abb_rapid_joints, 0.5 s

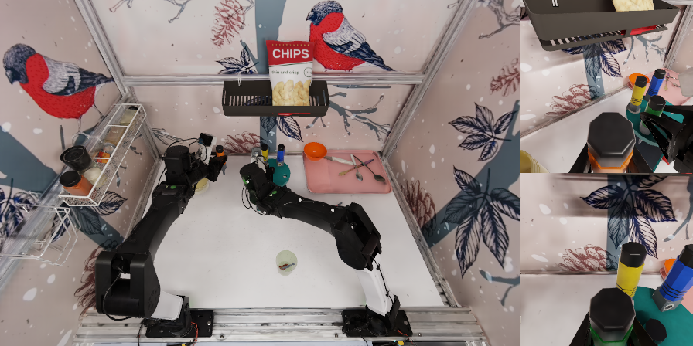R joints 51 123 99 3 46 14, 476 64 224, 97 2 -25, 2 -100 3, 26. L joints -5 82 65 1 29 8, 443 189 298, 80 -54 -26, -56 -83 0, 26. Camera -131 57 885, 65 0 -76, 0 -100 0
T_ROB_R: MoveAbsJ [50.6,122.9,99.2,2.7,46.3,13.8], vmax, fine, tool0;
T_ROB_R: g_MoveTo 25.6;
T_ROB_L: MoveAbsJ [-4.5,82.1,65.0,1.1,29.2,8.2], vmax, fine, tool0;
T_ROB_L: g_MoveTo 25.8;

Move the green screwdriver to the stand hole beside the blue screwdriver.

T_ROB_R: MoveAbsJ [50.8,121.8,105.6,-5.0,46.7,14.0], vmax, fine, tool0;
T_ROB_R: g_MoveTo 0.0;
T_ROB_L: g_MoveTo 0.0;
